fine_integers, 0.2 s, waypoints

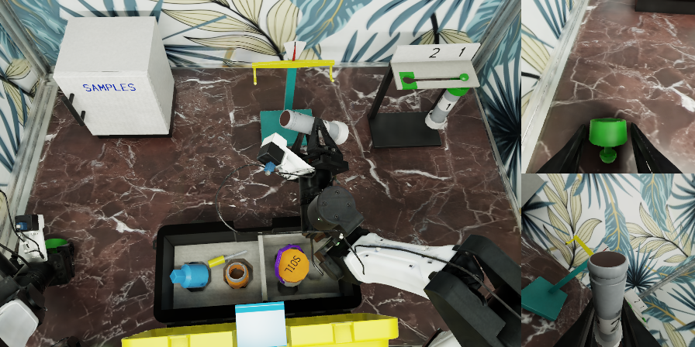R 394 -98 239, 99 1 13, -10 -61 79, 32. L 239 424 21, 70 10 -70, 13 -99 -1, 59. Camera -3 -2 843, 45 0 -89, -1 -100 0
39397,-9761,23870,15375,7768,17699,3158,23865,42435,2051,-28425,-1839,-11845,5871

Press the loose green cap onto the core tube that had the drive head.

39397,-9763,23877,15373,7759,17709,1528,24297,42572,2292,-28477,-1700,-11788,5822
